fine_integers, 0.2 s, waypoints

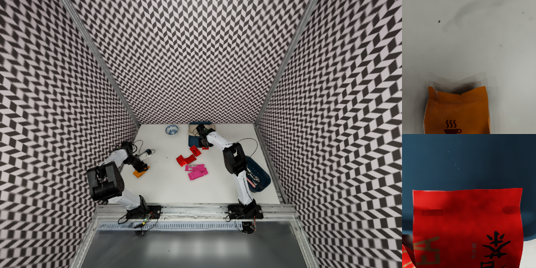R 450 -75 70, 33 3 -94, 10 -100 0, 52. L 281 376 58, 14 -15 -98, -68 -73 1, 78. Camera -112 -53 899, 63 1 -78, 0 -100 -1
44982,-7451,7039,-30814,-1482,-5274,5152,28128,37601,5767,28318,-11113,2815,7771

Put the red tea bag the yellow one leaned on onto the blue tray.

48594,-8662,6509,-30782,-1968,-4954,1071,28105,37587,5759,28318,-11111,2803,7788
